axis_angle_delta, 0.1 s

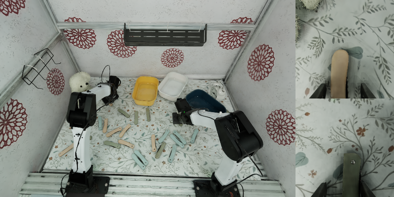R 377 -165 14, 49 5 -87, 10 -100 -1, 47. L 509 307 17, 35 37 -86, 72 -69 -1, 46. Camera -102 6 792, 63 3 -77, 3 -100 -1

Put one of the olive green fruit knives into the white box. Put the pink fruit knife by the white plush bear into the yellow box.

right position: -0.5 -0.6 -0.8; rotation: -0.70 0.71 -0.09 1.2; gripper: 4.6
left position: -0.2 0.4 -0.6; rotation: -0.41 0.66 -0.63 1.0; gripper: 4.6
